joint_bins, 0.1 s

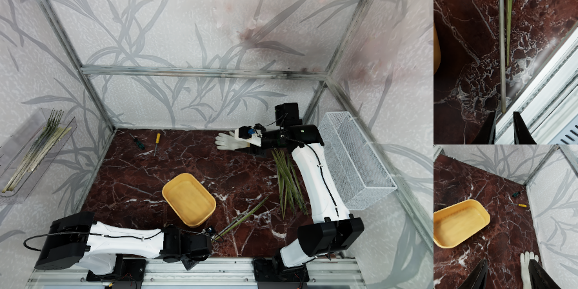R joints 8 90 103 -66 -49 -75, 336 -131 368, 29 81 -52, 90 -5 43, 44. L joints -83 86 46 -36 -8 -29, 57 24 48, 15 -21 -97, -80 -60 0, 21. Camera -109 -39 895, 64 -2 -77, 0 -100 3

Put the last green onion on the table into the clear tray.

128 128 128 128 128 128 122 128 128 128 128 128 128 56
